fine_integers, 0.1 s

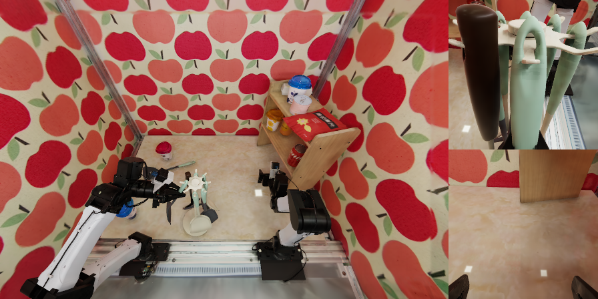R 379 -307 99, 95 3 -32, 3 -100 -2, 91. L 135 101 344, 4 -95 -32, -100 -6 5, 15. Camera -129 -48 903, 64 -1 -77, -1 -100 0
37943,-30676,9855,-25281,-210,-18162,9120,13451,10061,34364,15078,-13744,10283,1471

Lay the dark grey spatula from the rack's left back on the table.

37949,-30671,9872,-25275,-211,-18169,9120,12981,9784,35206,14416,-13763,10322,0
